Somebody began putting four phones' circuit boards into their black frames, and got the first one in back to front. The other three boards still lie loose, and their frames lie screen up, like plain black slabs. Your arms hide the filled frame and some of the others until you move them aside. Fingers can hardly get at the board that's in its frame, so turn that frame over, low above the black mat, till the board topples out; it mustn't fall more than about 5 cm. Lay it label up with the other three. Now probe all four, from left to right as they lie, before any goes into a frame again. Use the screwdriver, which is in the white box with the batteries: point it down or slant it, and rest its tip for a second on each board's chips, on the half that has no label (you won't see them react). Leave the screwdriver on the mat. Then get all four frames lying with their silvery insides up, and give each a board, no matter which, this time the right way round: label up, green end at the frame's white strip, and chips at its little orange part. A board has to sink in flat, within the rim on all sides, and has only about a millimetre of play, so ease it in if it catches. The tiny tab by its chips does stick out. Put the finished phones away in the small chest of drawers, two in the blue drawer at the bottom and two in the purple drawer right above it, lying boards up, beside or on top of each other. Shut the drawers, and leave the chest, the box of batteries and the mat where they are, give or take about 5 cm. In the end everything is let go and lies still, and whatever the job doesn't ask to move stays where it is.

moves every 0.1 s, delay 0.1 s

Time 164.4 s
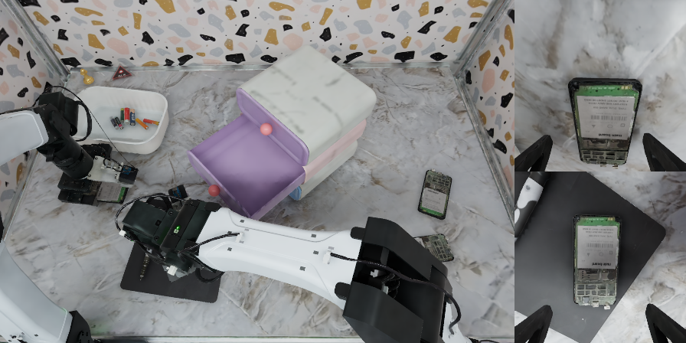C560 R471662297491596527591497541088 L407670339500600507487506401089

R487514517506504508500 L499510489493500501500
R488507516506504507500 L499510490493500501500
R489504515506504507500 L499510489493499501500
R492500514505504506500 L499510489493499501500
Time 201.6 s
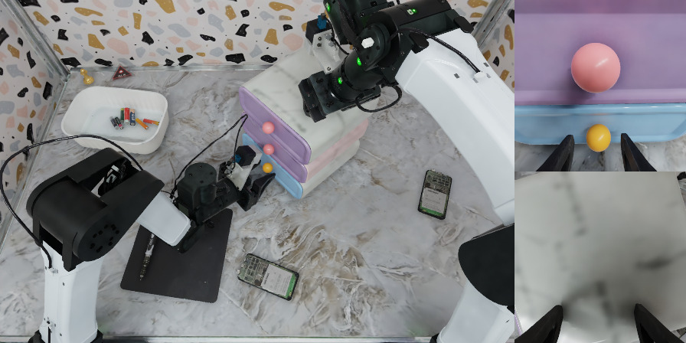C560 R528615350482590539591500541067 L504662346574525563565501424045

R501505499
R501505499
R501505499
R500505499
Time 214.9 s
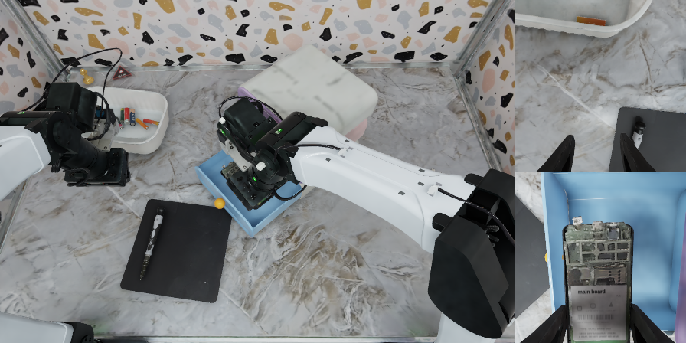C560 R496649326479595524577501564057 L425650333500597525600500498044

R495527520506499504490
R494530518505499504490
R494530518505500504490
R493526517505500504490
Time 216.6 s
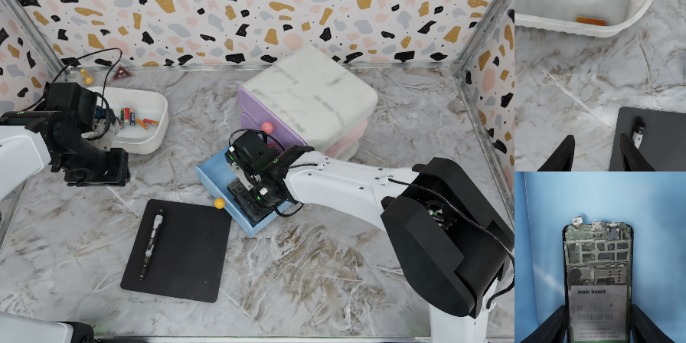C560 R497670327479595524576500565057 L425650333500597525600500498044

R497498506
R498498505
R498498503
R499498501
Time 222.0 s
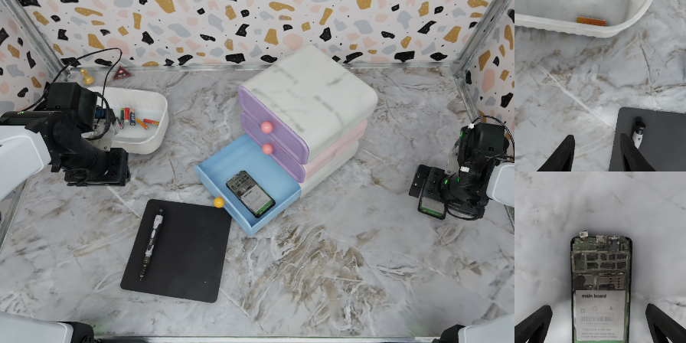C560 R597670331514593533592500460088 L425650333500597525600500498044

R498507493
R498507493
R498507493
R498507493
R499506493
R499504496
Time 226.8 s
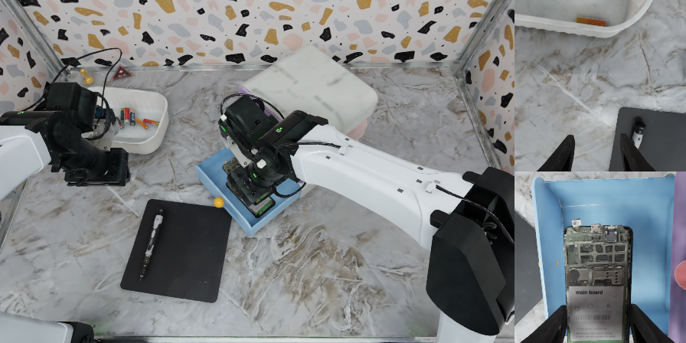C560 R496649329478594527578500562057 L425650333500597525600500498044

R496527509503496502490
R494530507503497502490
R494529504502497502490
R496527503502498501490
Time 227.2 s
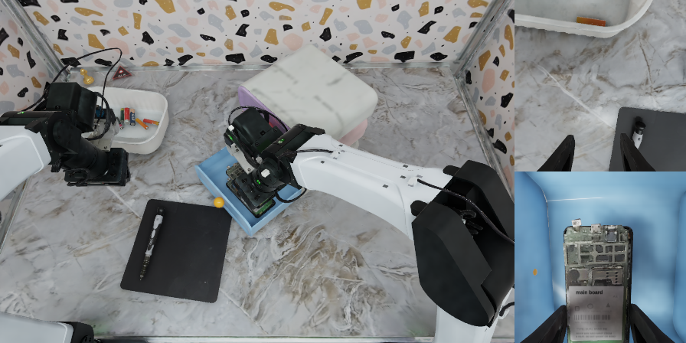C560 R497661329479594526578500563057 L425650333500597525600500498044

R496519503502498501490
R496513503502498501490
R497507502501498501490
R498504501
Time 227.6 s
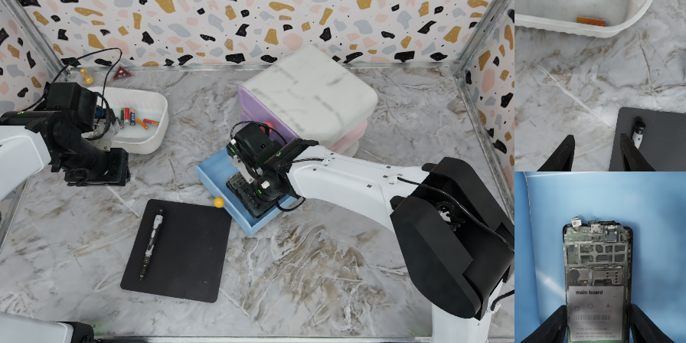C560 R497667329479594526578500563057 L425650333500597525600500498044

R498502501
R498501501
R497499501
R497498501
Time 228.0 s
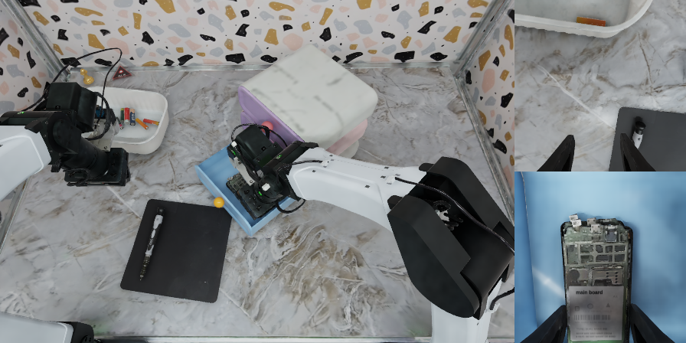C560 R498668329479594526577500563057 L425650333500597525600500498044

R498499501
R498499501
R498499501
hold
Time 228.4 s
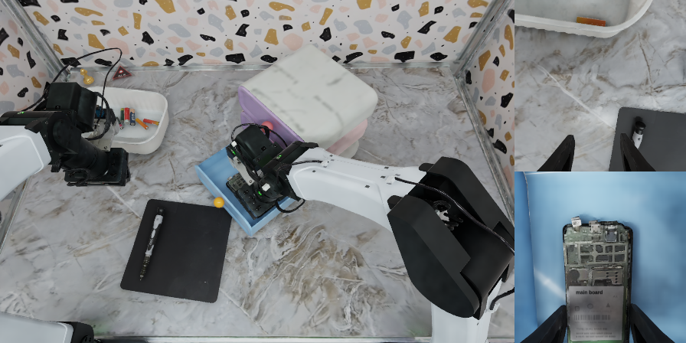C560 R497667329478594526577500564057 L425650333500597525600500498044

hold
hold
R500499500500500499514
R500499500500500499510
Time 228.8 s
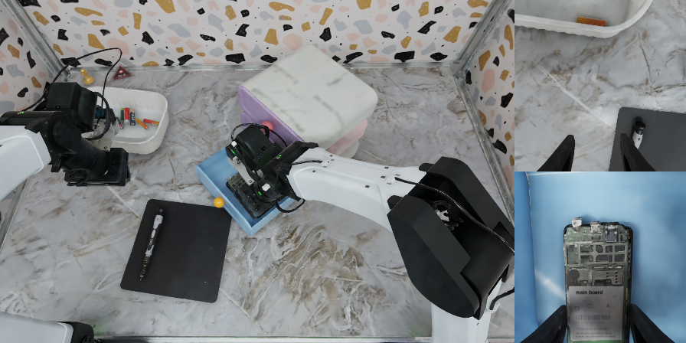C560 R497667329478594526576500565058 L425650333500597525600500498044

R500497500500500499507
R500496500
R503488497498500498500
R507481493496500496500
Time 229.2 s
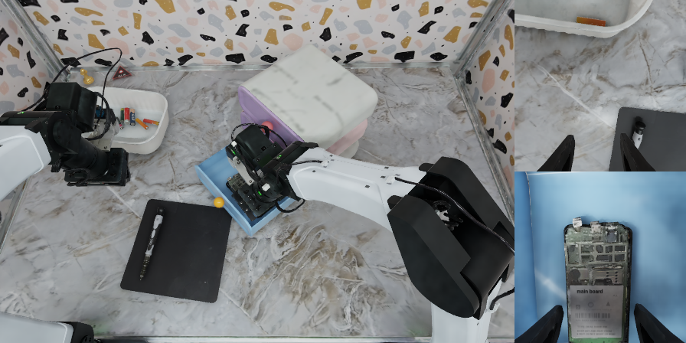C560 R497667329479594526576500565067 L425650333500597525600500498044

R507467490496500495500
R507457488496500495500
R504447485497500496500
R502439483499501497500
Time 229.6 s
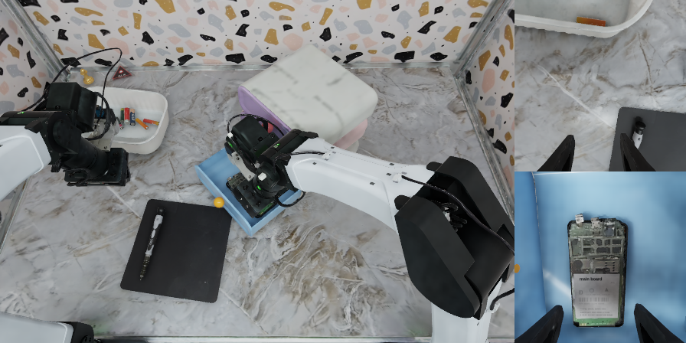C560 R498660328483596521576499565067 L425650333500597525600500498044

R503432478499502497500
R504430471499503497500
R514423470499506496500
R524418471499508495500
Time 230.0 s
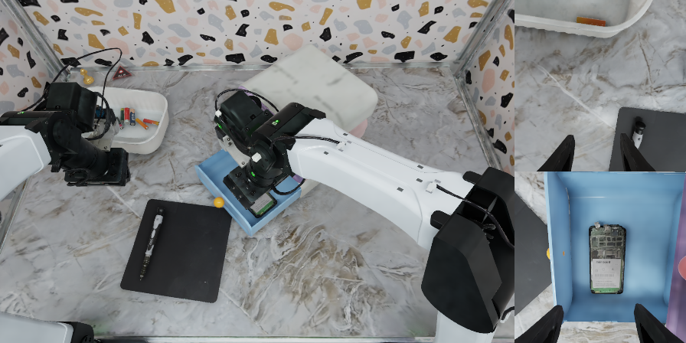C560 R496644324482596521576500565067 L425650333500597525600500498044

R535414481500511497500
R542414488501513498500
R551424503503513501500
R557435518504514502500
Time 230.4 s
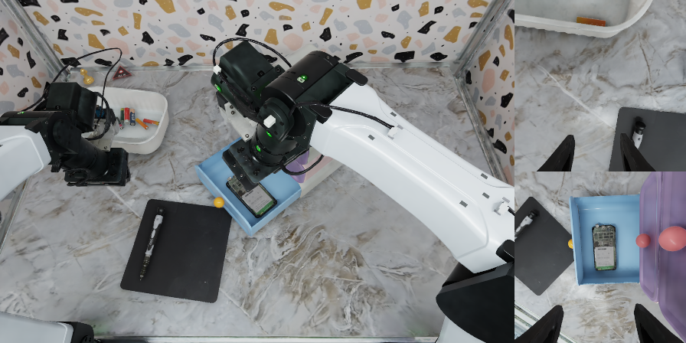C560 R501615323480594526581501558067 L425650333500597525600500498044

R564454536506514503500 L507500503505503498500
R561467546507512504500 L513499507509506496500
R553490547506508503500 L530498509519514493500
R544502547506505502500 L544494510528521490500
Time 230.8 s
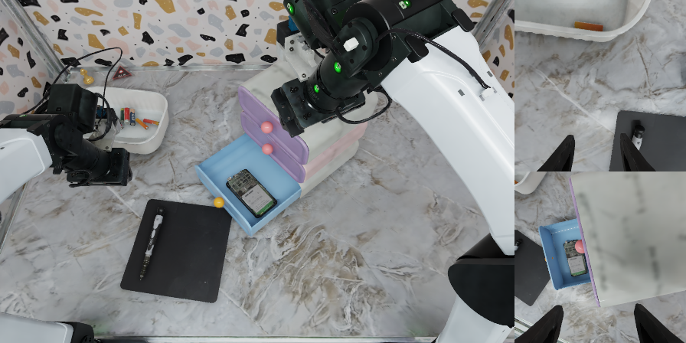C560 R522603339482591537591501542067 L428651334503595530600499495044

R525516538504502501500 L558492504535528487500
R512524530 L565490503539532486500
R500528519 L568490499540534485500
R496526513500498500500 L569487498541534485500
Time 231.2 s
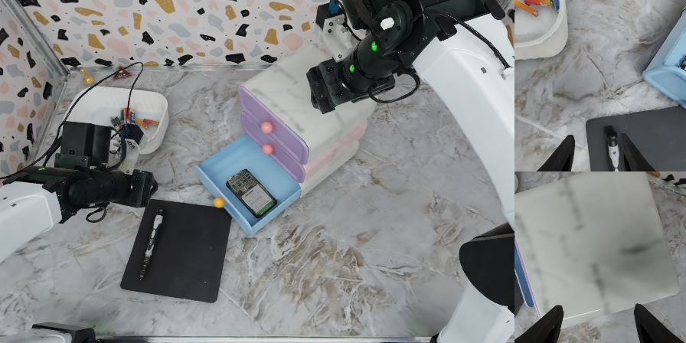C560 R530608348484590539592500539067 L442654330522584549595493470044

R495519509 L566485495540533485500
R496513507500500500500 L564483493540532486500
R498511503 L557487493534528488500
R499510500498500500500 L551493493529524489500
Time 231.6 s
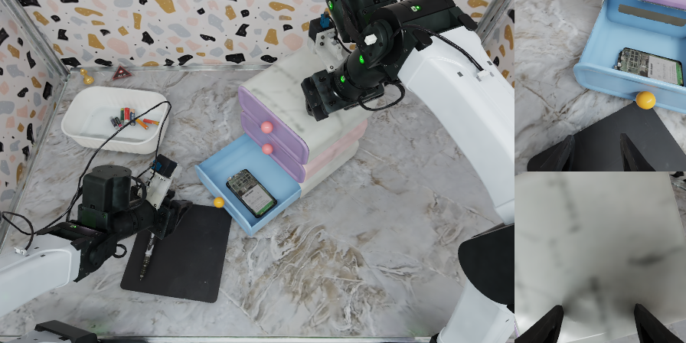C560 R529615351484591538592500540067 L463659323552562559577496436044

R500508498 L542499498519517492500
R501507496 L536501502512512495500
R502507496497500498500 L531493511510507495500
R502507495497500498500 L527489516509504496500
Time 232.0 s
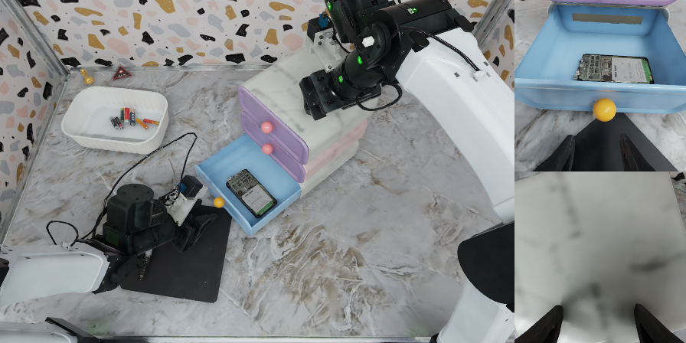C560 R528615351482590539592500540067 L474665321562556554566499425044

R502507495497500498500 L525480524512501493500
R502507495497500498500 L525476526514500490500
R502507495497500498500 L526476527515499487500
R502507495497500498500 L529474530517499485500
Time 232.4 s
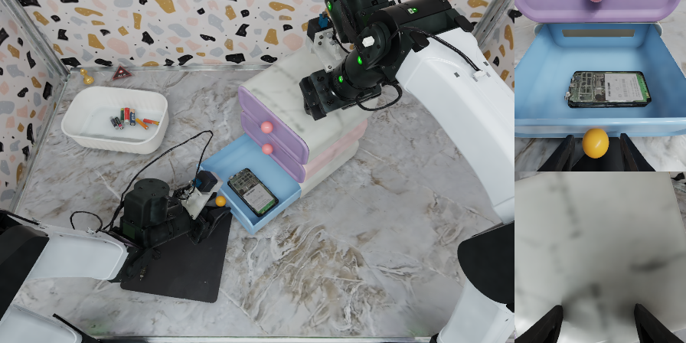C560 R528615351482590539592500540067 L481664327566550556565501424044

R501507495497500499500 L533472533518499483500
R501507495497500499500 L535472534518499482500
R501507495497500499500 L535478533516499483500
R501506496497500499500 L534483531513498485500
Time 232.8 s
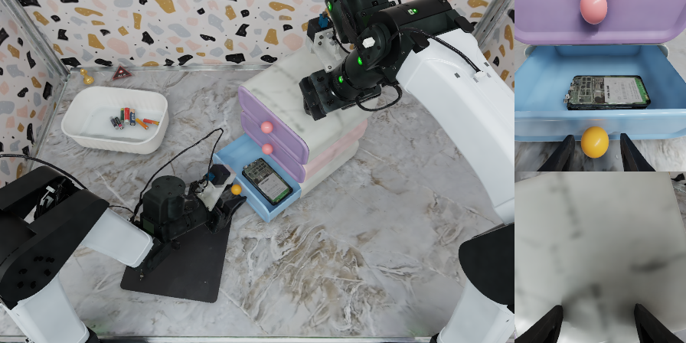C560 R528615351482590540591500540067 L491664335571537560564501423044

R501506496497500499500 L531488529509498488500
R502506497497500499500 L529492526506498492500
R501506497497500499500 L525492523504498494500
R501505497 L521492520503498496500
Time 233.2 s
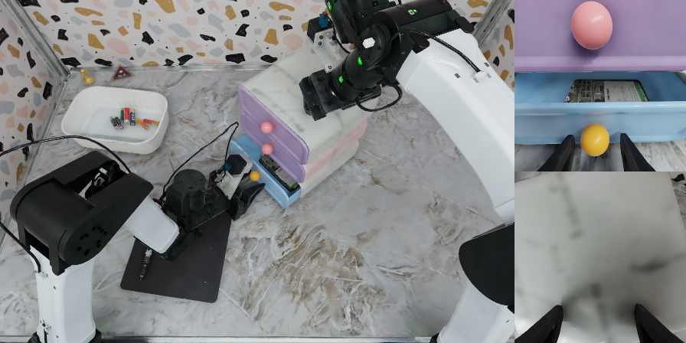C560 R528615351482590540591500540067 L500665342573530561564500423044

R501505497 L516492515502499497500
R502505497 L512493511502499497500
R501505497 L508495507502499498500
R501505497 L506495505502499498500
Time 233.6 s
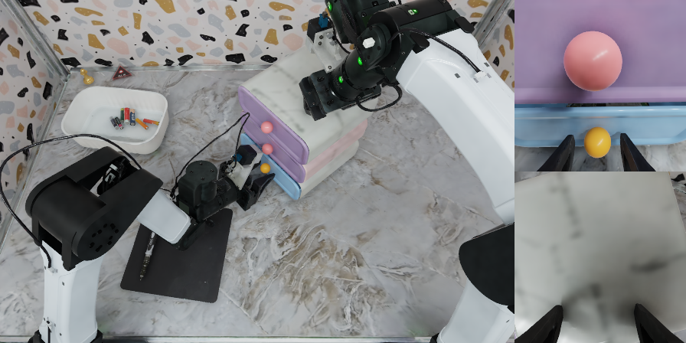C560 R528615351482590540591500540067 L504663347574527562564501423044

R501505497 L505496503
R502505497 L504496503
R502505497 L503496502
R502505497 L503496502
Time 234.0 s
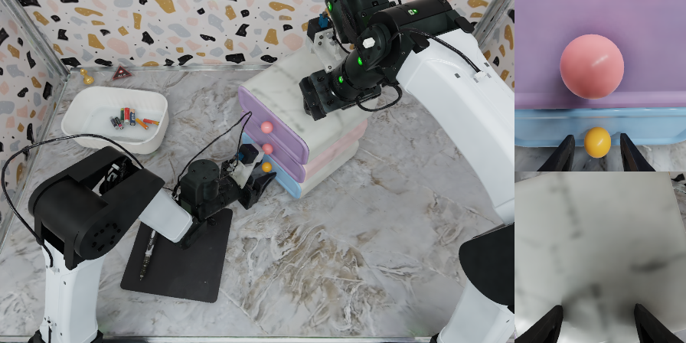C560 R528615351482590540591500540066 L505663347574527562564501423044

R501505497 L503496502
R501505497 L503496502
R501505497 L502496502
R502505497 L502494502
R502505497 L502494502
R501505497 L502494502
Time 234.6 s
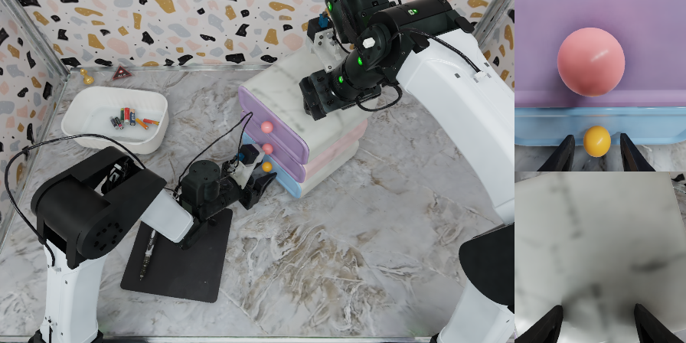C560 R528615351482590540591500540067 L505664347573527562565500424044

R501505497 L502494502
R502505497 L501494501
R502505497 L501494501
R502505497497500498500 L501495501
R501505497 L501495501
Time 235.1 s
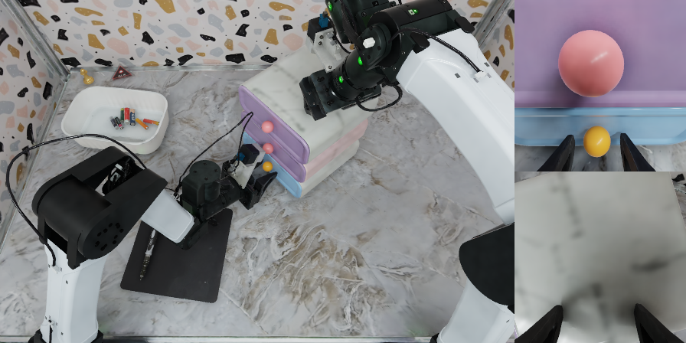C560 R528615352482590540592500540066 L506664348573526563565501424044

R501505497 L501496500
R502505497 L500497500
R502505497
R502505497
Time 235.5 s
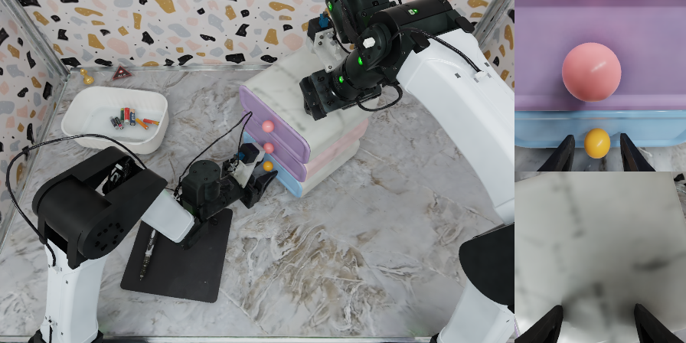C560 R528615351482590540592500540066 L506663348574525563565501424044

R501505497
R501505497
R501505497
R503500493497500499500 L496499498
R505495489496500498500 L492499496
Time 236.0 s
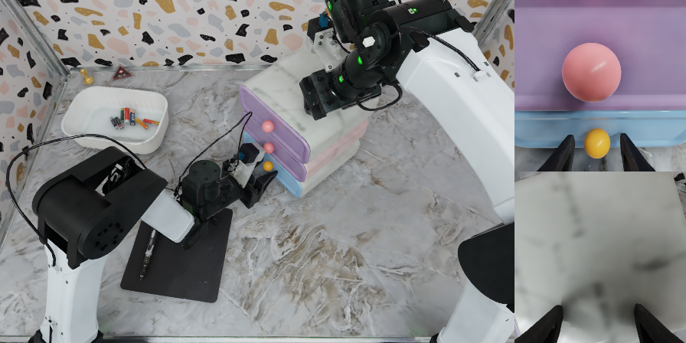C560 R528615351482590539592500540066 L506663348574525563565501424044

R510484480494500498500 L483496487501500499500
R513472474494501497500 L475494478502501498500
R508464484500501500500 L464496466499501500500
R501456498508500504500 L457496463496501502500
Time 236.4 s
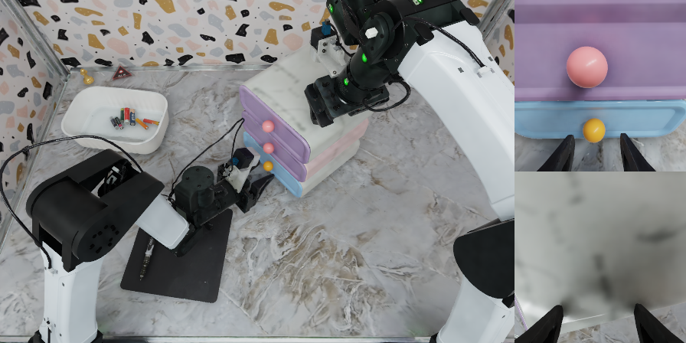C560 R531614344487595528592500540066 L502661344574522563565501424044

R498460508513500505500 L455491463495501503527
R496467511513500505500 L458486465495502503527
R495474511512500505500 L468487473497501503514
R495474513513500505500 L476493479497501503500
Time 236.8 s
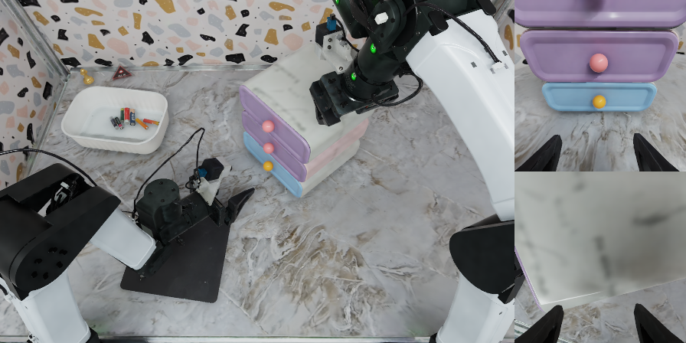C560 R533611342488596526592501540066 L489652334574520565566501425070

R496471511515500506500 L486508485496501504500
R498470508517500507500 L490519488493501506500
R508471486516500507500 L492523490493501506500
R517469465515500506500 L493522491493501506500
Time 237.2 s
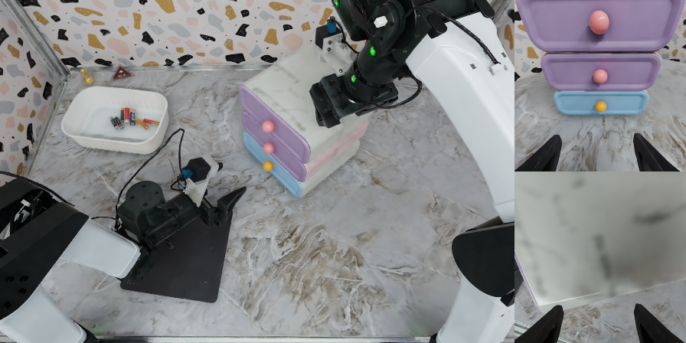C560 R533613339488596525591500540066 L487647332574518565566502425070

R523466450515500506500 L493521491494501505500
R525466448515500506500 L493521491493501505500
R519472463514501506500 L494518493494501505500
R512478479512501505500 L497512496496501503500
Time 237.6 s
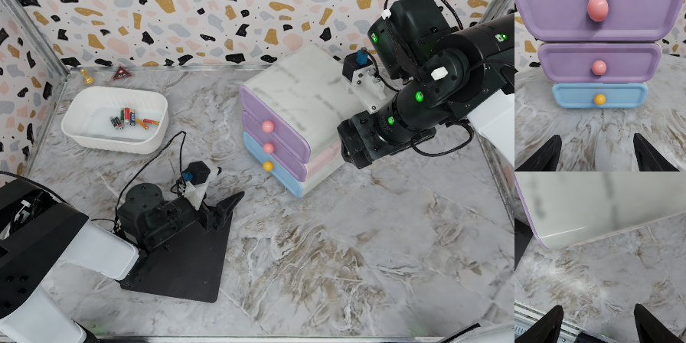C560 R542608318487595528591500541066 L485651330573523564566501425070

R504482496511501505500 L498506498
R501486504509501504500 L499501499
R499484507510501504500 L500500499
R499482508511501505500
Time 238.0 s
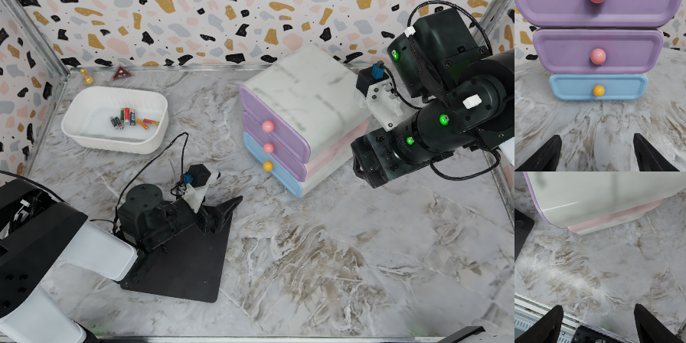C560 R544608316487595528591500541066 L485653330574525563565500424070

R499482508511501505500
R499482508511501505500
R498482508510500504500
R498487508507500503500
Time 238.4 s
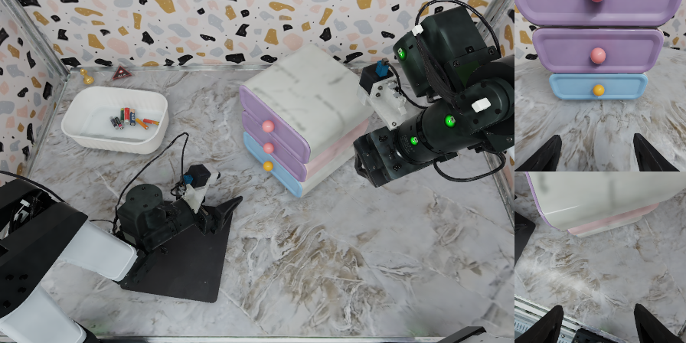C560 R544606316485593533592500540066 L485653330574525563565500424070

R498493507504500502500
R498496505
R498497503
R499498502
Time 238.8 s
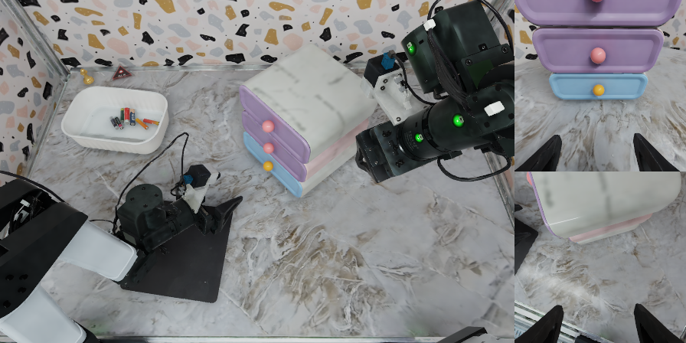C560 R544605318484592537592500540066 L485653330574525563565500424070

R499498501
hold
hold
hold
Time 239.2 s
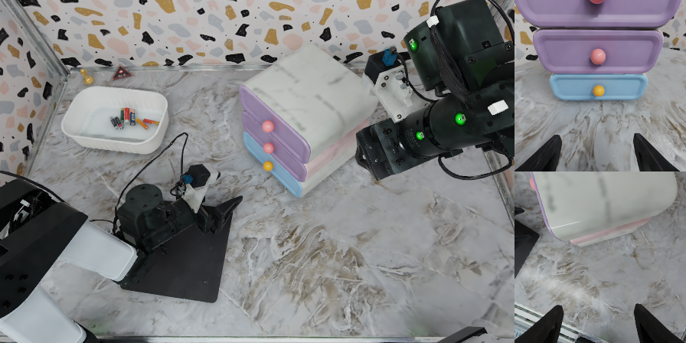C560 R544604318484591538592500540066 L485652330574524563565500424070

R500502499
R500502499
R500502499
R500502499
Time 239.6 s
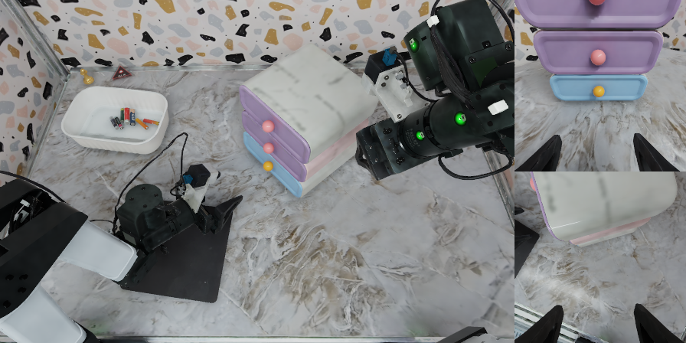C560 R544604318484591538592500540066 L485652330574524563565501424070

R500502499
R500502499
R500502499
hold
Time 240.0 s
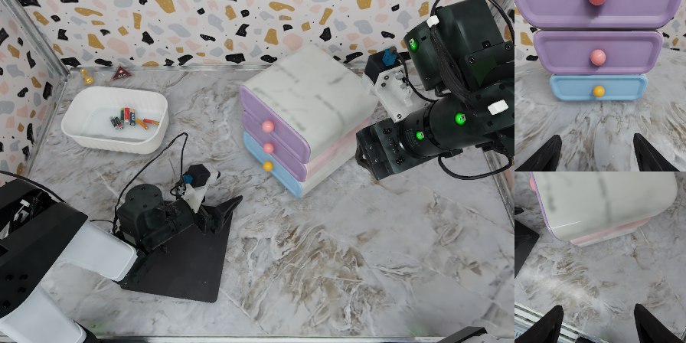C560 R544604318484591538592500540066 L485652330574524563565501424070

hold
hold
hold
hold
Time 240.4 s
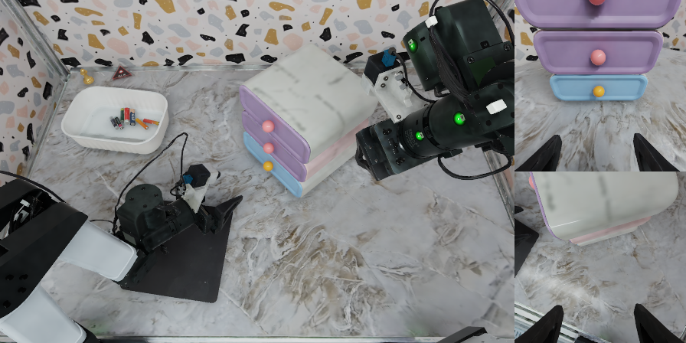C560 R544604318484591537592500540066 L485652330574524563565501424070

done
